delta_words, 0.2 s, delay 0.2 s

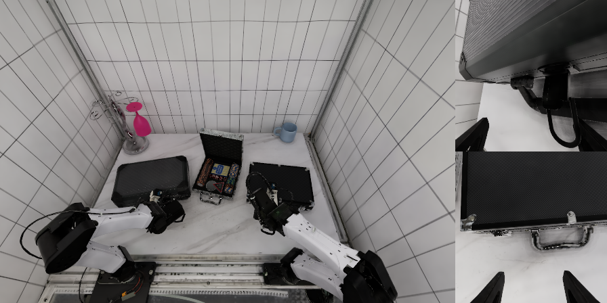R 156 787 364, 14 82 55, 98 -2 -22, 62. L -362 817 364, -60 61 51, 76 64 14, 91. Camera 881, -1 76 66, 100 1 0

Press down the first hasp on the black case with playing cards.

R left 3 away 1 tipleft 1 open 1 L right 0 open 1
